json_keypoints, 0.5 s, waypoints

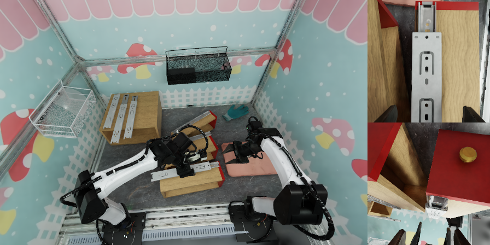R 215 -206 181, 6 66 -75, -98 -12 -18, 49. L 184 -31 177, 6 -49 -87, -99 -12 0, 69. Camera -104 2 863, 63 -2 -77, -6 -100 -3
{"right": {"points": [208.2, -285.6, 270.5, 249.1, -202.1, 187.1, 181.9, -210.3, 174.4]}, "left": {"points": [176.7, 27.6, 281.2, 139.9, -36.0, 176.4, 227.9, -25.6, 176.7]}}

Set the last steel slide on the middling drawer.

{"right": {"points": [206.4, -285.1, 271.5, 246.0, -200.9, 188.5, 179.8, -208.3, 176.9]}, "left": {"points": [182.3, 14.9, 280.9, 145.8, -49.5, 176.5, 234.0, -38.6, 176.8]}}
